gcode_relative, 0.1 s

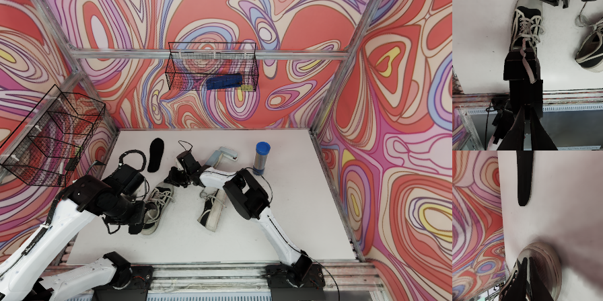R 378 210 43, 11 84 -54, 6 -55 -84, 2. L 141 235 206, 14 -1 -99, -1 -100 1, 7. Camera -118 -57 873, 63 -1 -78, -1 -100 0

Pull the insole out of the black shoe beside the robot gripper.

T1 G91 G1 X0.0 Y0.0 Z0.0 A0.0 B0.0 C0.0 S2.7
T2 G91 G1 X3.7 Y0.2 Z-2.8 A0.1 B-0.2 C2.4 S0.0
